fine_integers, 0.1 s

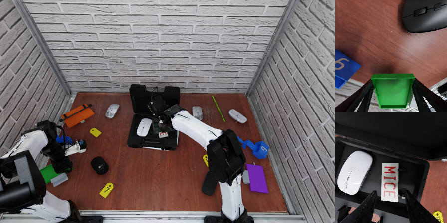R 401 -33 124, 44 9 -90, 19 -98 -1, 57. L 240 407 59, 0 0 -100, -83 -56 0, 77. Camera -119 -43 881, 63 -1 -77, 0 -100 2
40090,-3316,12390,-29976,-2860,-7030,5725,24036,40748,5903,-27689,14749,-33,7711

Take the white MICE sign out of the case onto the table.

40846,-2790,11070,-29918,-2740,-7172,5792,24036,40748,5903,-27697,14753,-17,6778
